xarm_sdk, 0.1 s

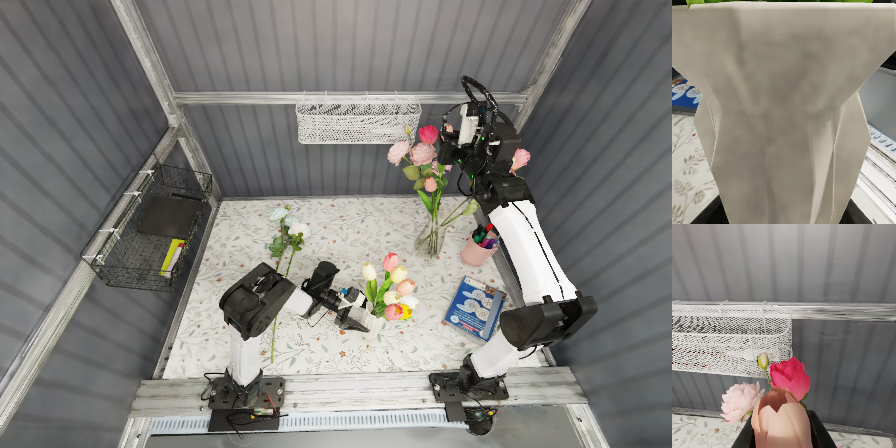R 499 -239 486, 99 13 -10, 13 -99 -5, 28. L 166 -38 93, -45 -88 -12, -89 45 0, 61. Camera -122 65 891, 63 -2 -78, -3 -100 0
right.set_servo_cartesian([498.5, -239.0, 485.6, -151.8, -83.7, -20.7])
right.set_gripper_position(254)
left.set_servo_cartesian([166.3, -38.1, 92.8, 179.8, -82.9, -116.8])
left.set_gripper_position(558)

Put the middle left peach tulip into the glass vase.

right.set_servo_cartesian([488.2, -241.6, 464.1, -98.0, -86.7, -74.2])
right.set_gripper_position(0)
left.set_gripper_position(408)
